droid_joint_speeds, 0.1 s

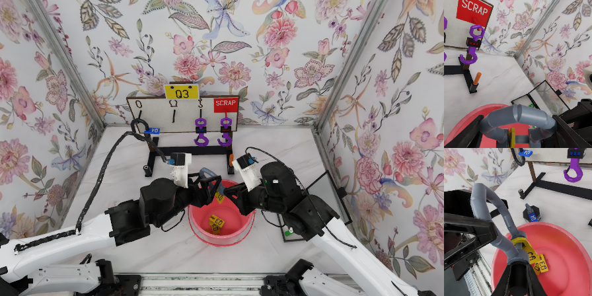R joints 39 52 57 -38 -16 15, 199 -83 289, 46 72 -52, 65 -67 -37, 17. L joints -63 67 53 0 -20 -38, 231 -19 314, 73 -65 -22, -47 -71 52, 75. Camera -130 -55 880, 64 0 -77, 0 -100 1

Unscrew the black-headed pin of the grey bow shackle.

[-0.01, 0.03, 0.05, -0.07, -0.04, -1.92, 0.85, 0.00, 0.00, 0.00, 0.00, -0.01, 0.00, 0.65]
